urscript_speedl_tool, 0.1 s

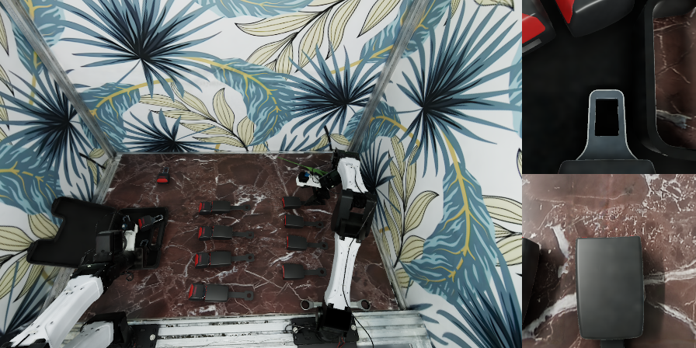R 210 823 539, -62 78 -3, -5 0 100, 80. L -396 852 304, -2 84 54, 100 -2 7, 53. Camera 894, 3 79 61, 100 -4 0

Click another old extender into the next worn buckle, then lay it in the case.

speedl(in_tool([0.000, 0.000, 0.000, 0.00, 0.00, 0.00]), a=5) # right
rq_move(32) # right
speedl(in_tool([0.000, 0.000, 0.000, 0.00, 0.00, 0.00]), a=5) # left
rq_move(222) # left
